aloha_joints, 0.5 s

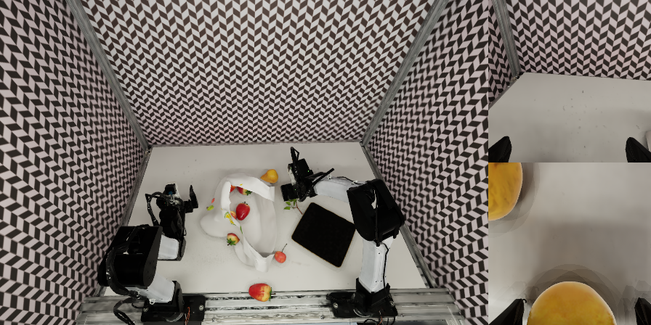R joints 21 115 71 -21 2 8, 425 -147 21, 41 9 -91, 22 -98 0, 87. L joints -2 90 13 72 -9 -1, 373 321 142, 99 12 -10, 12 -99 1, 92. Camera -108 65 889, 63 0 -77, -2 -100 -2
[-0.031, 1.564, 0.226, 1.251, -0.157, -0.015, 1.00, 0.368, 2.004, 1.246, -0.366, 0.040, 0.133, 0.95]

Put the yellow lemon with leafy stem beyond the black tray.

[-0.031, 1.564, 0.226, 1.251, -0.157, -0.015, 1.00, 0.368, 2.004, 1.245, -0.356, 0.046, 0.136, 0.90]
